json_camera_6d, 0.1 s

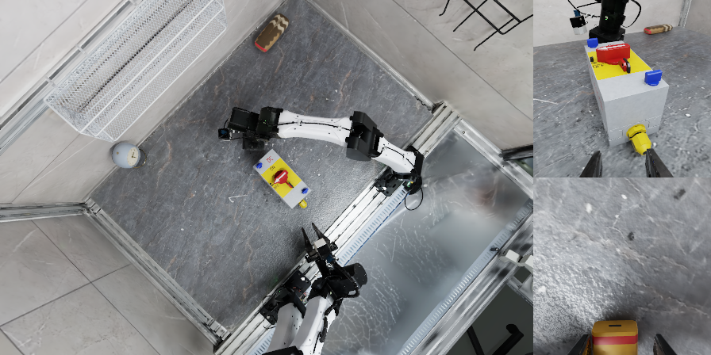R -66 -138 915, -29 6 95, -3 -100 6, 46. L 136 167 802, -42 -87 26, 90 -43 4, 32. Camera 928, 0 -7 -100
{"right": {"position": [-0.066, -0.138, 0.915], "rotation": [-0.956, 0.011, -0.294, -0.029, -0.998, 0.058], "gripper": 0.046}, "left": {"position": [0.136, 0.167, 0.802], "rotation": [-0.082, -0.255, -0.964, 0.902, -0.430, 0.037], "gripper": 0.032}}

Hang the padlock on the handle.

{"right": {"position": [-0.065, -0.132, 0.921], "rotation": [-0.959, 0.020, -0.284, -0.039, -0.997, 0.061], "gripper": 0.046}, "left": {"position": [0.135, 0.167, 0.802], "rotation": [-0.081, -0.254, -0.964, 0.902, -0.431, 0.038], "gripper": 0.032}}
